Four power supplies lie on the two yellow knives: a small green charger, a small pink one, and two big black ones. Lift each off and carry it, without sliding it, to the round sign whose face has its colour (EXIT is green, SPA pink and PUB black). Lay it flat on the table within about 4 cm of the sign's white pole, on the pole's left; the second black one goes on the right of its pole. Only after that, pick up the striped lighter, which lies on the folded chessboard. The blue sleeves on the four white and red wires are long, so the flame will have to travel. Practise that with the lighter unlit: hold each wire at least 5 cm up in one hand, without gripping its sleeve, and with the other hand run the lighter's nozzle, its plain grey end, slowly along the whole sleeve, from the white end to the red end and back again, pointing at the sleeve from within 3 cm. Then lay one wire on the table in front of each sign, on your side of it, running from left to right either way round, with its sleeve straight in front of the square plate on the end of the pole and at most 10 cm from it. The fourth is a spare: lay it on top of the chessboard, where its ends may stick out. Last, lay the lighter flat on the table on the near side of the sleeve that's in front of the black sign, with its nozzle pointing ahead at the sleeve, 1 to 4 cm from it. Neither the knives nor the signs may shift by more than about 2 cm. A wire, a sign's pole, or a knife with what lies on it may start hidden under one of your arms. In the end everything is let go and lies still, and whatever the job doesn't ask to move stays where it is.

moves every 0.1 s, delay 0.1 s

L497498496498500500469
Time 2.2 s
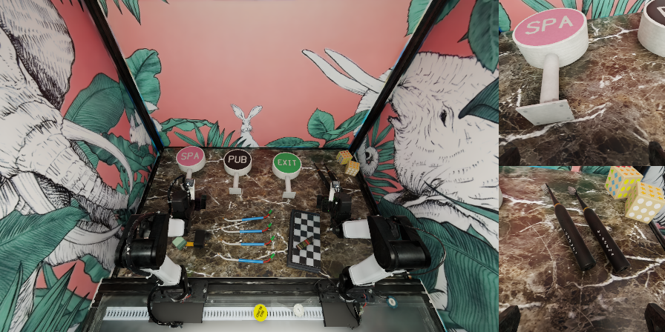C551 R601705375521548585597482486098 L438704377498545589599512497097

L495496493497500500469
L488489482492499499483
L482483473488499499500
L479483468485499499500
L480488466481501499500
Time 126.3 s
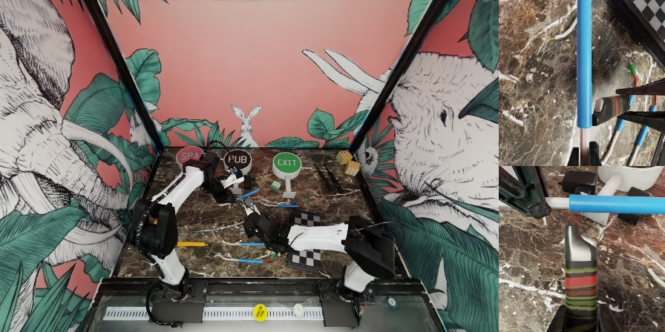C551 R502696344459559570586499551023 L488686355558582496545464418006

R498503495
R499502496
R501502497
R503502497
R503502497
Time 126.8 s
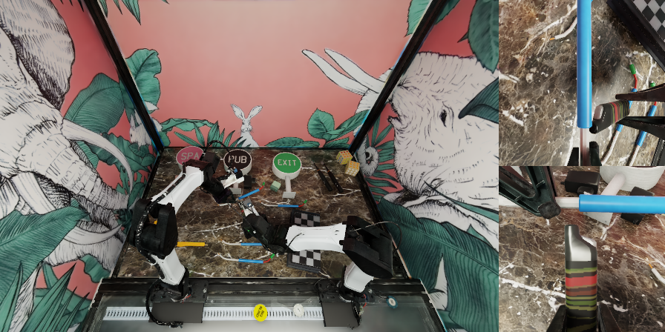C551 R500697343459559570586499551023 L488686355558582496545464418006

R503502497
R502502497
R502502499
hold
hold
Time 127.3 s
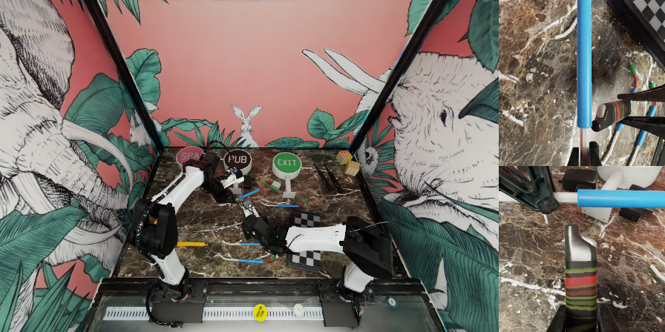C551 R501697343461559571587499549023 L488686355558582496545464418006

hold
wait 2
R502501496 L497503502502502501500
R504500492 L495506505503504502500
R511500482 L488514512506510503500
R518500473 L481522519509514504500
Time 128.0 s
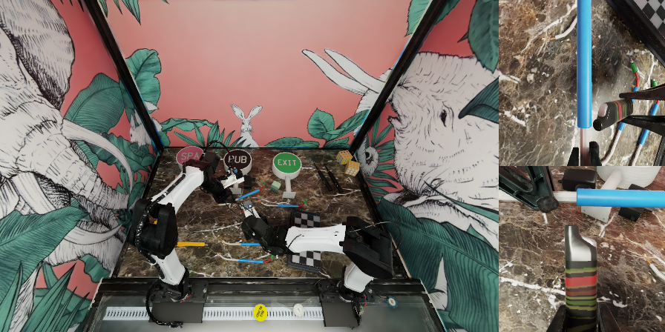C551 R501697341461559571587499549023 L487686355557582496542467416006

R530497473 L476530526511518505500
R535491479500503501500 L475534529513520505500
R541488488501505502500 L476533530514522504500
R544490492501505501500 L477532531515523503500
R548493493500505500500 L478533531516523502500
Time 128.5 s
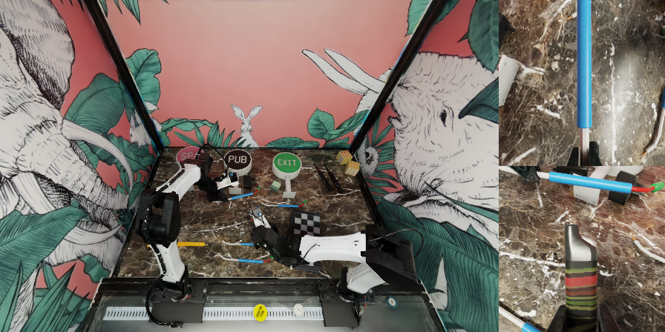C551 R513695333462559571588499548023 L477697364552586496524481405006

R549494495500505500500 L478536529515522502500
R550494496500505499500 L482538523512519501500
R552496496500505499500 L486539519510515501500
R550498495499505498500 L490538516508512500500
R550500494499504497500 L494536510505508500500
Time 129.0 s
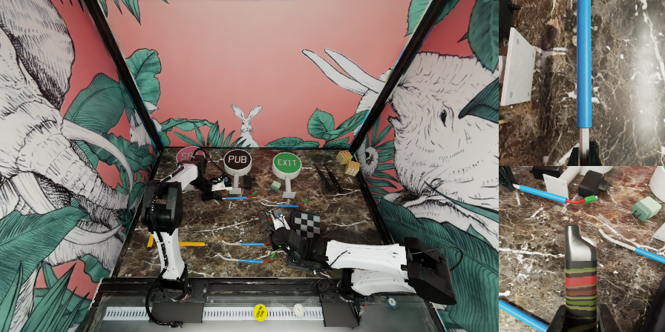C551 R530691332465558574591501542023 L470709372550587499503497400006

R550501493499504497500 L496536504502505500500
R538504493499502496500 L497529500
R524507494498500496500 L498521499
R512510495498498495500 L498515499
R509511496498498495500 L498514498497500500500
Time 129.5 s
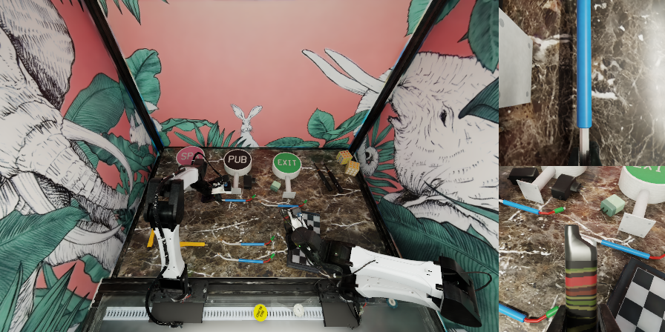C551 R542688331468557576593502537023 L470715373549587500499501400006

R507509496498498496500 L498514497496499500500
R505507497499498498500 L498513496495499500500
R504506498 L498513495495499500500
R504505498 L498514495495499500524
R503504498 L498514495494499500524
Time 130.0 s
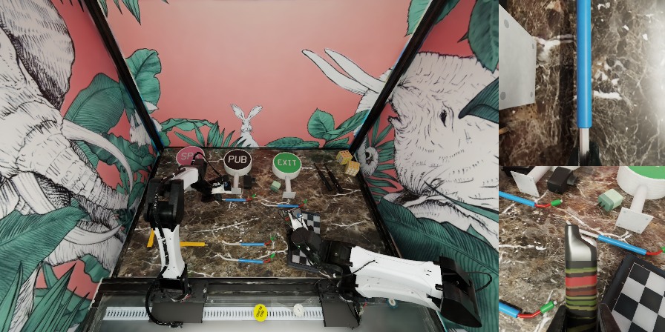C551 R543690331470559575593499537023 L470716374550587501498502400014

R502503498 L498512495495499500515
R500502499 L499507496497499500500
L500501498
hold
L500494500
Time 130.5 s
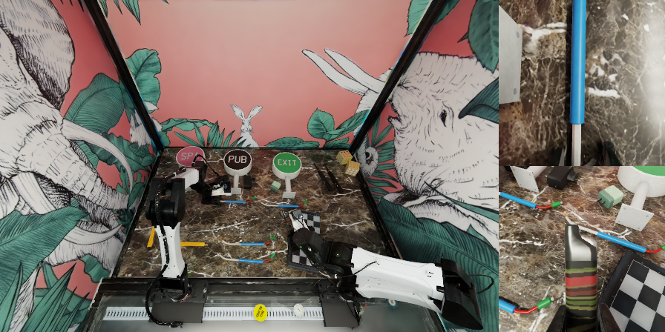C551 R544691330469559574592499539023 L469719373549587498499499400029

L501490500
L501477501
L501463502
L501464504
L501458505
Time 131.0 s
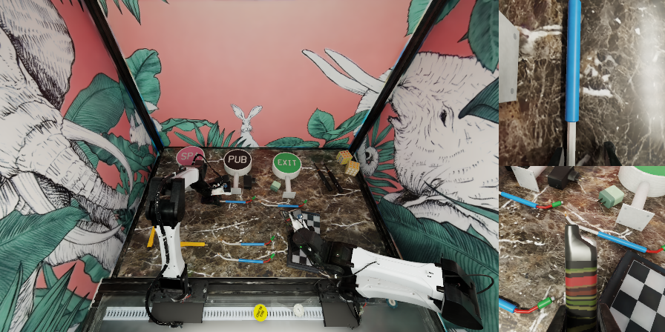C551 R544691330469559574592499539023 L469716373549587496499496400029

L501459502
L501459502
L502461502
L501465501
L502470501
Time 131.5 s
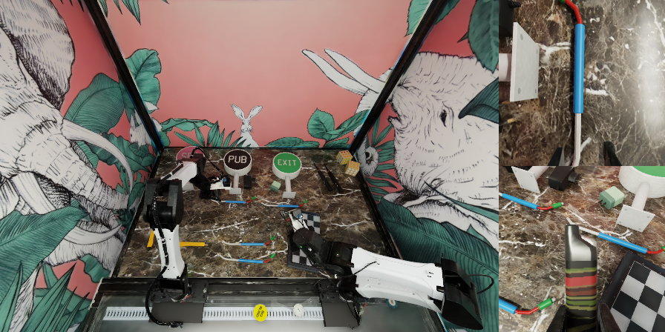C551 R543691330469559574592499539023 L469708373549587496499496400029

L502472501
L502473502
L502472502503500499500
L502472502503500499500
L502472503504500499500
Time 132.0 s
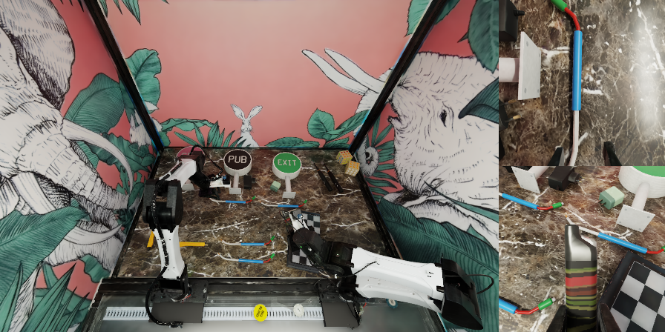C551 R543691330469559574592499539023 L469703373549587495499494400029

L502475502504500499500
L502477502504500499500
L502479502504500499500
L502480504505500499500
L502481504505500499500
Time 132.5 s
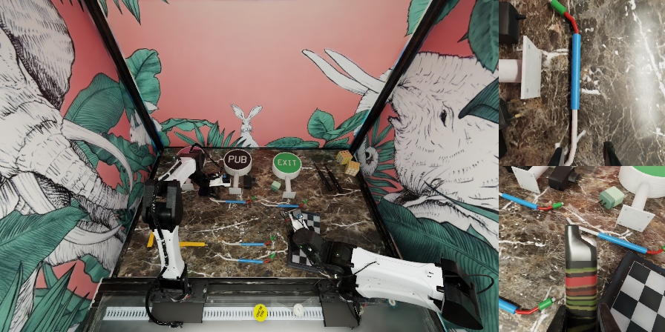C551 R543691330469559575592499539023 L469702372549587494499494400029

L502481504505500499500
L502483504504500499500
L502489502
L502496500
L502502498
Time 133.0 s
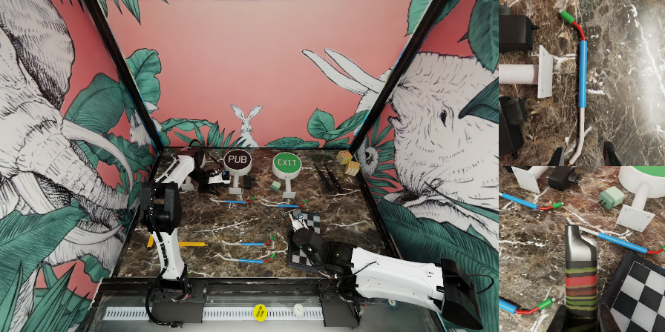C551 R543691330469559575592499539023 L469696374549587498499499400029

L501502499
L501502500
L501502500
L501502500
L501502500
L500502500
L500502500
L500502500
L500502500
L500502500
L500502500
L500502500
L500502500
L500502500
L500502500
L501503495
L503503491
L507505477
L511504466
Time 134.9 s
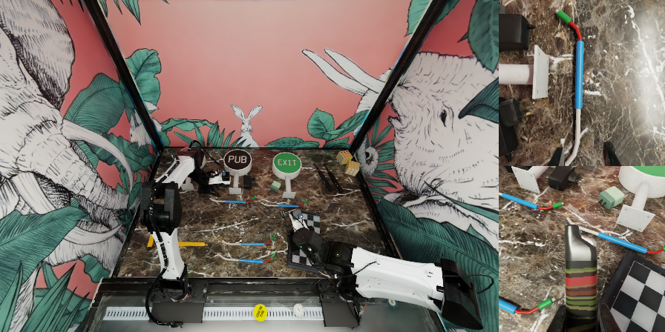C551 R543691330469559574592499539023 L469698372550587496500496400029

L514498463504500500500
L515493466506500500500
L514494468507499500500
L513499466506499500500
L513501464505498500500
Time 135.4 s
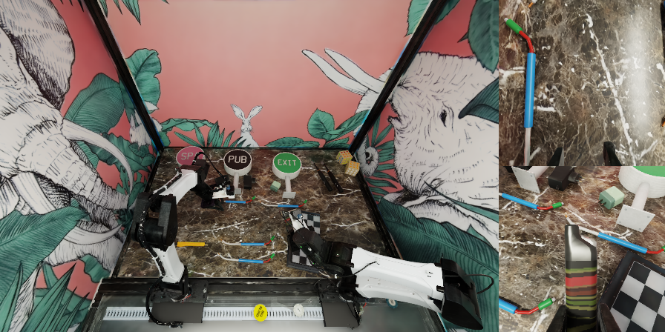C551 R543691330469559574592499539023 L475700355549587494498494400029

L513501465505498500500
L513501467505498500500
L513502467505498500500
L512503468505498501500
L510503472505497501500
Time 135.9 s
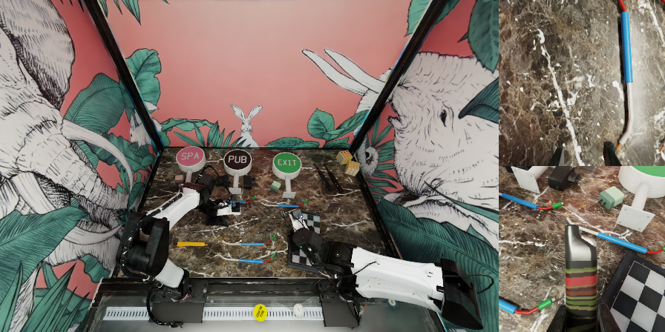C551 R544691330469559575592499539023 L482702336550586494497494400029

L507502481505497501500
L504502486505497501500
L503502489505497502500
L502503490505497502500
L501502492505498502500
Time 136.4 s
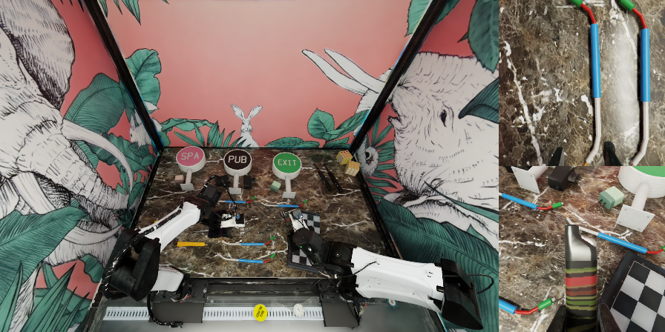C551 R544691330469559575592499539023 L486702326551586494498494400029

L500502495504498502500
L500502497505498502500
L500503496505498502500
L499503496505498502500
L499502499505498501500
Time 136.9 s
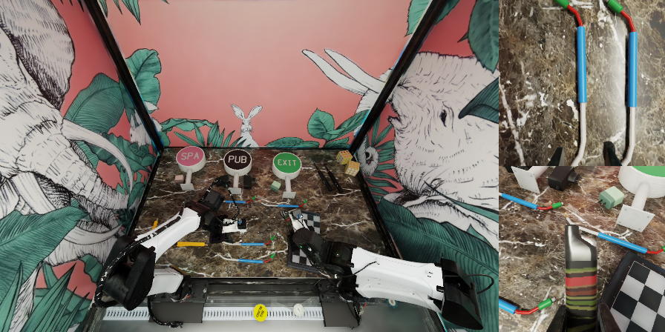C551 R544691330469559575592499539023 L487703323550586494499494400029

L498501501505498501500
L498501502505499501500
L498501502505499501500
L498501503505499502500
L498502503505499502500
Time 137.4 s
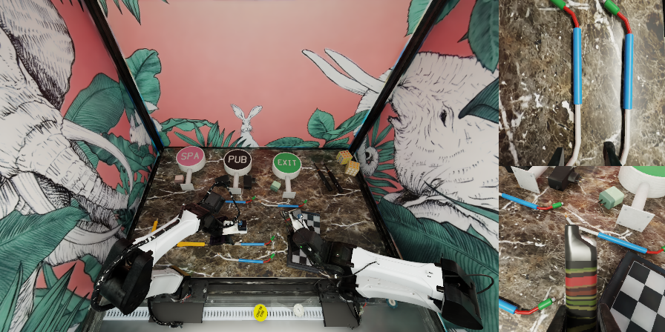C551 R544691330469559575592499539023 L487703321550586494500494400029

L498501504505500502500
L497501504505500501500
L497501504504500501500
L498501503503500501500
L499501502
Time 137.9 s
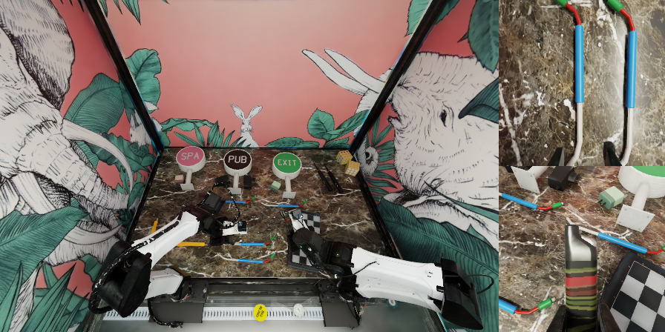C551 R544691330469559575592499539023 L487703322549587497501497400029

hold
hold
hold
hold
L502503499
L503507499
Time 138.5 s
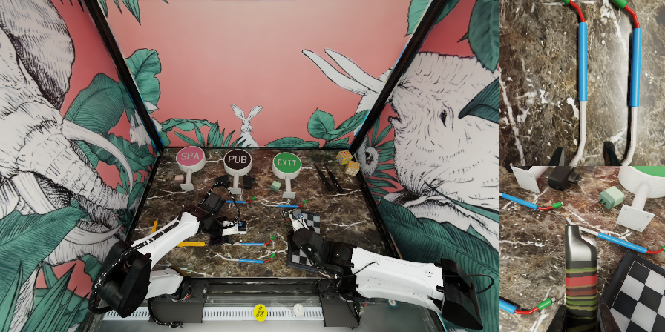C551 R544691330469559575592499539023 L487704322549587498501498400029

L506521500
L509533502
L508531503
L508527505
L508522509503498498500
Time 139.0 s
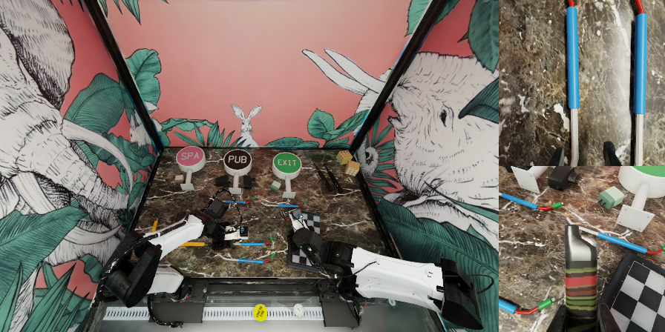C551 R544691330469559575592499539023 L488713321548588496499496400029

L507522507502498498500
L504521505
L504513505
L504507505
L503504504
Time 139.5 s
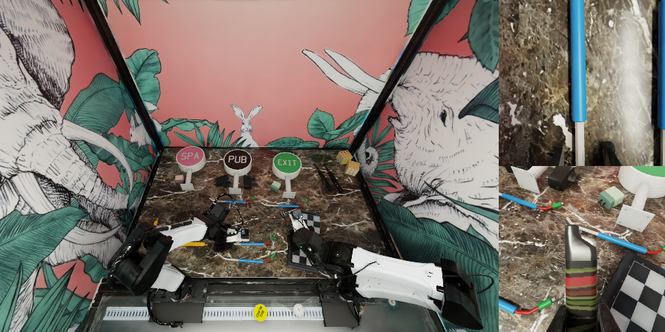C551 R544691330469559575592499539023 L489720322549587498499499400029

L501504502
L500505500498499500495
L500505499498499501495
L499505499498499501494
L499504499498499501494
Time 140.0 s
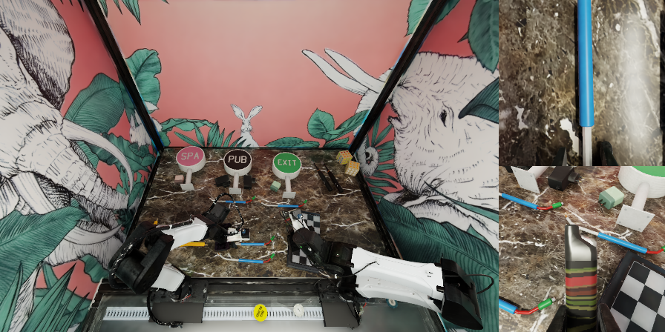C551 R544691330469559575592499539023 L490720323550587499499500400024

L499502499498499500494
L499502498498499501494
L499502497498499501494
L499502497498500501494
L498502497498500501495
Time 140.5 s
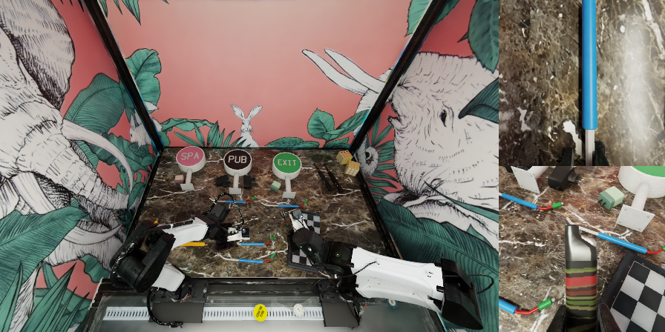C551 R544691330469559575592499539023 L490720323550587500500500400013

L498502497498500501495
L498502497498500501495
L498502496498500501495
L498502496498500501495
L498502496498500501495
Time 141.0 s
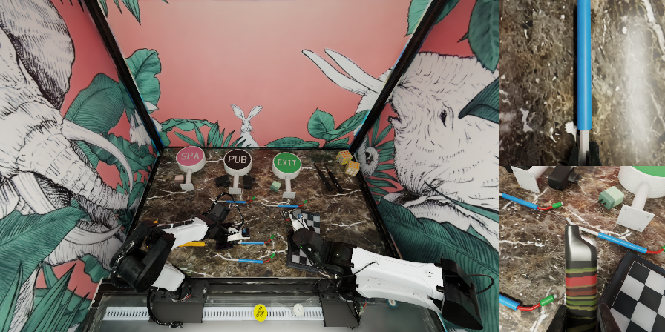C551 R544691330469559575592499539023 L490720324550586501501501400006

L498502496498500501495
L498497496498500501507
L498492496
R499500500 L498477498
R498500500 L498462501499499501500
R498500500 L501463505
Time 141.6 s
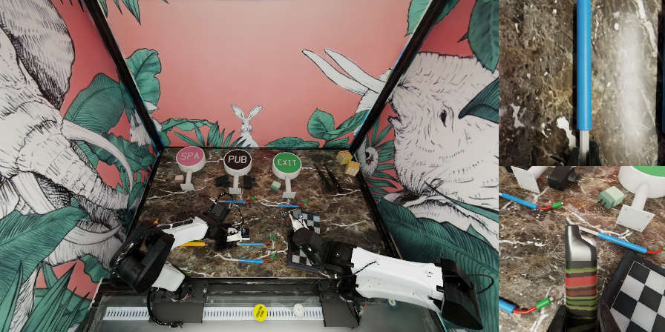C551 R544691330469559574592499539023 L489718321547588495501494400006

R486501502500499500500 L503460518501495497500
R475502504500498501500 L502462526497491498500
R466500506500497502500 L502459532495488498500
R455492508502497506500 L503460537493486496500
R447485511504497509500 L503463535492485495500
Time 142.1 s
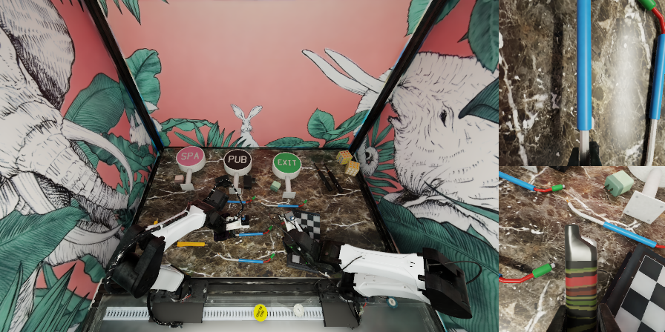C551 R539698331473564571591492542023 L489705330547588497512491401006

R443486512504497509500 L502466534490485495500
R444489512503497509500 L503465535490484494500
R445490511503497509500 L504464536490484493500
R445490510503497509500 L504463537490484492500
R447490511502497508500 L504465533491485492500
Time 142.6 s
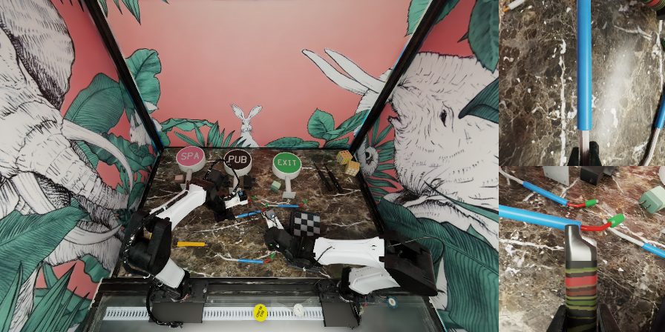C551 R522699334468563571589493546023 L487696343549587495531478408006

R452490511502497507500 L504468528493487492500
R458490511502498507500 L504472522494489493500
R464491508501497506500 L504475519496491493500
R473492504501497505500 L505479515498494494500
R477490505501497505500 L505483510500496494500
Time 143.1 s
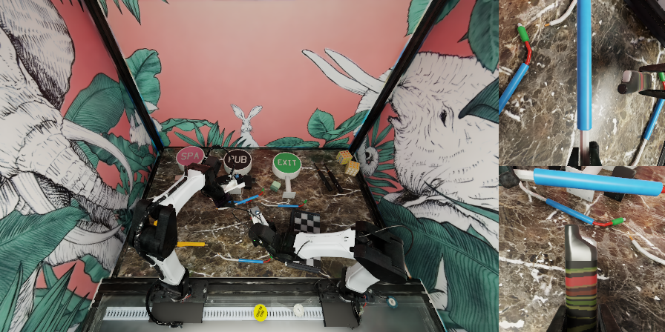C551 R508700338466561571588495547023 L487689353554584494545466417006

R480490506500497505500 L505485508502498495500
R480490508500497504500 L505485508503499495500
R481491508500497504500 L505485510504499495500
R483492509500497503500 L505485511504499495500
R486493506500497503500 L505486510505499495500
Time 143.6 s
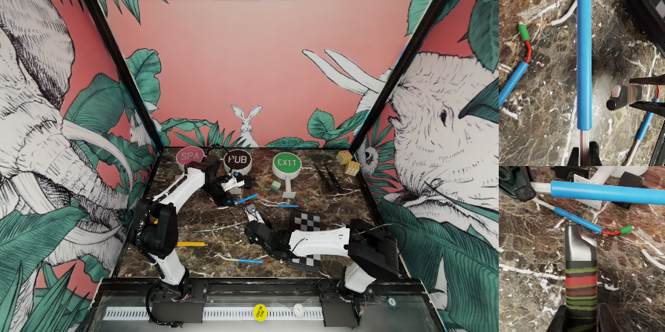C551 R505699340464561571588496547023 L487689353554584493546463419006

R486492507500497503500 L504487510505499495500
R485492507500498503500 L504487510505500495500
R485491507500498503500 L504487510505500495500
R487493505500498503500 L504487509505500496500
R490494502500497502500 L504491506504500497500
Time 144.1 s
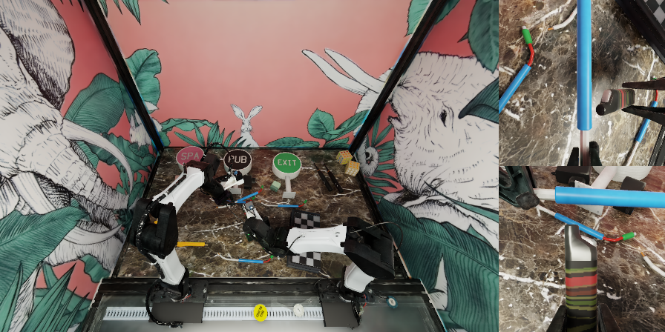C551 R503698342464561571588497547023 L487687354556583494546463419006

R491495501500497502500 L503494504503501498500
R491495501500498502500 L501496502
R491495501500498503500 L501496502
R491495501500498503500 L500498501
R494496501
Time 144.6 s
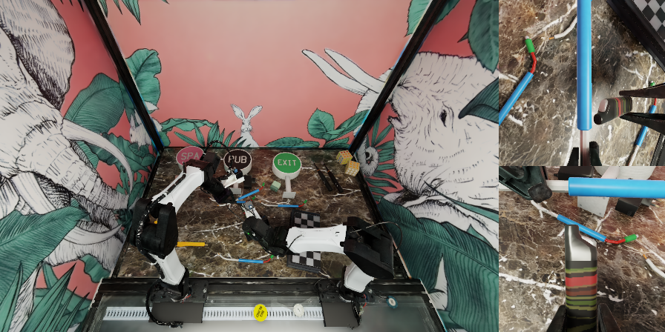C551 R502698342462561570587498549023 L488686355558582495545463419006

R496497501
R498498501
hold
hold
hold
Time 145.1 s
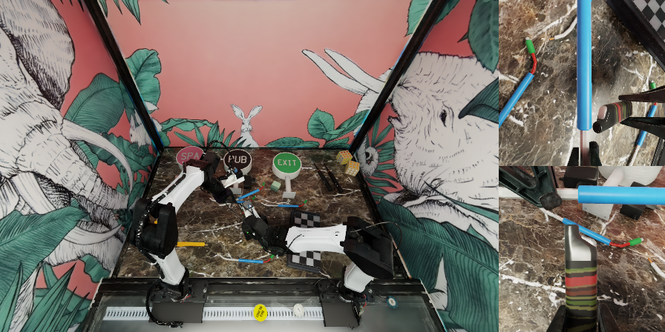C551 R501697342461560570587499550023 L488686355558582495545464418006

hold
R501501499
R502502499
R505502500
R508503501
R511503502
R513504501
R514504500
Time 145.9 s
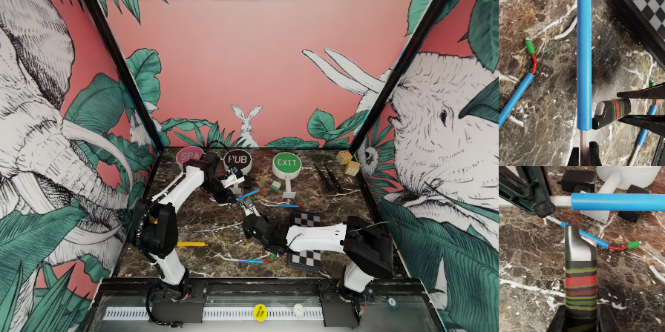C551 R501697344461559570587500549023 L488686355558582495545464418006

R514502500
R514499500
R514496500
R513495500
R513495500
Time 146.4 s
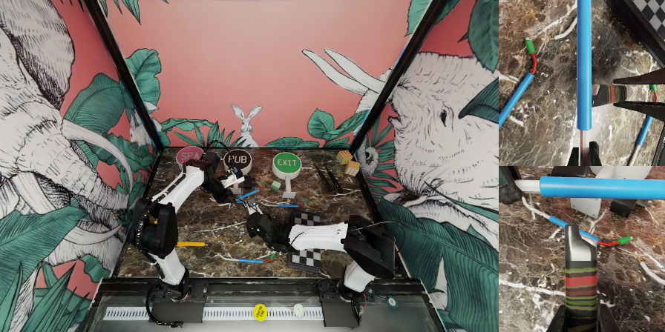C551 R506699346462560570587499549023 L488686355558582495545464418006

R513497500
R513498499
R513497499
R513497499
R513496500
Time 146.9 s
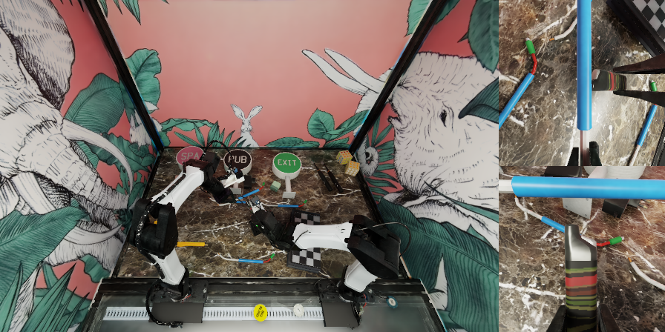C551 R509699347462561570587499549023 L488686355558582496545464418006

R513497500
R512497500
R512497499
R512497499
R513497499
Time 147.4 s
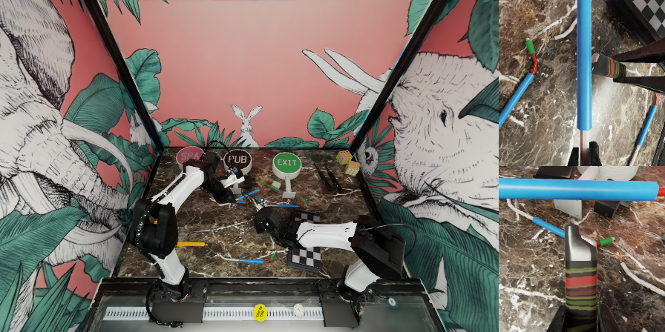C551 R512699349462561570587499549023 L488686355558582496545464418006

R513498499
R513498499
R512498499
R512497499
R511497499
